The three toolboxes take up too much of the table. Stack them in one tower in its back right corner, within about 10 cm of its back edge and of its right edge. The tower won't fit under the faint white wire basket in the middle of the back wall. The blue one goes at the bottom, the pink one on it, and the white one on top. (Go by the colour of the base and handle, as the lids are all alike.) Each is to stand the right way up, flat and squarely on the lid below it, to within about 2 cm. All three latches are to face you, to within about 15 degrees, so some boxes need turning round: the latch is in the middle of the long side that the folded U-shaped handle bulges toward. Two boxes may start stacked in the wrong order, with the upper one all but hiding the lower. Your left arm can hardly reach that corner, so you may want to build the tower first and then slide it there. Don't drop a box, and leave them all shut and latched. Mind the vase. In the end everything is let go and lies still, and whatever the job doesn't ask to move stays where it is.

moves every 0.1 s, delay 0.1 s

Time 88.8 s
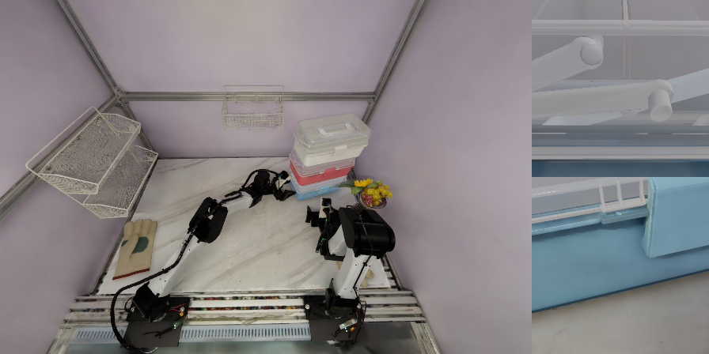C550 R562691368501532595600501499091 L534687395591526531532500405070

L501503496
L500502497
L500502497
L500502497
L500502497
L500502498
L500503498
L500502498
L500502499
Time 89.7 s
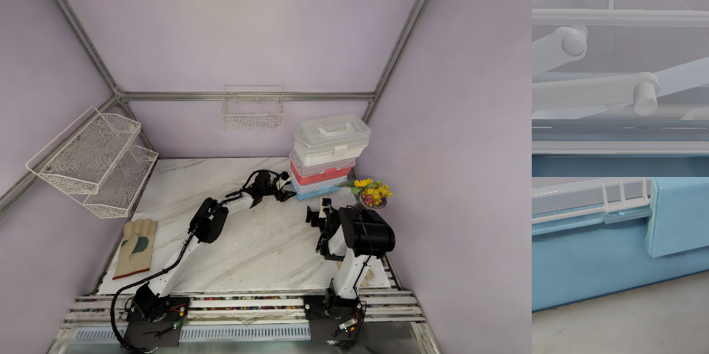C550 R562691368501532595600501499091 L535688394592526530532499405070

L500502499
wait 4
R500499504 L490500497
R500500509 L480498494
R501500515501500501500 L466489495
R501501517501500501500 L453477501500495500500
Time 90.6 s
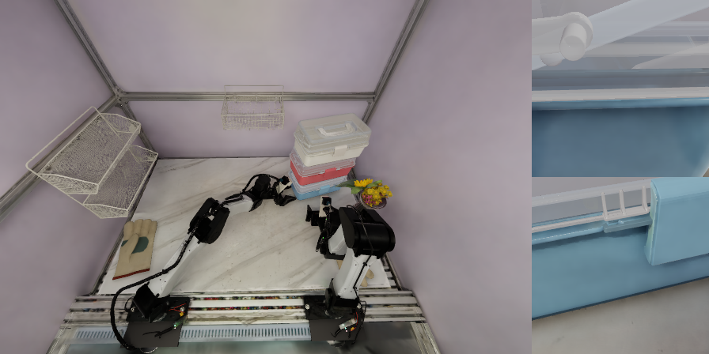C550 R563690370501531595600501499091 L535692388593527525526499404070

R501503516501500501500 L449475507500493500500
R501502516 L447468511502489499500
R501502517501500501500 L444461515503486499500
R501501517 L447455516505485499500
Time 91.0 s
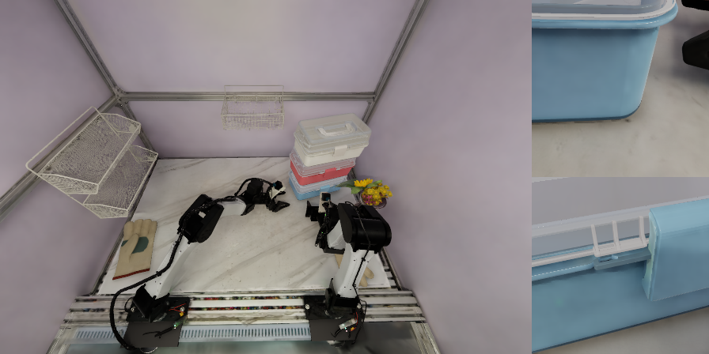C550 R563690375501529596600501499091 L525692379593530522524494403070

R500503514501500501500 L450447516506484499506
R500504510 L452440517508482499506
R500504508 L454438518509482499505
R499501507 L454437518510481499507
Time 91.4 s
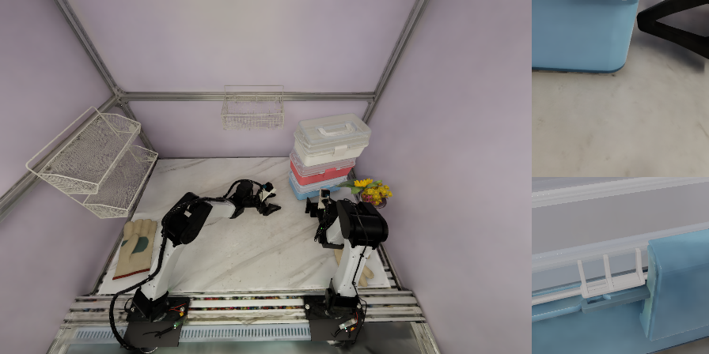C550 R564690380501528596600500498091 L513687374590535525530491405075

R499500507 L452440517510480499506
R499502506 L451447516508480500500
R499504510 L450447516508479500506
R498504514 L449447515507479500506
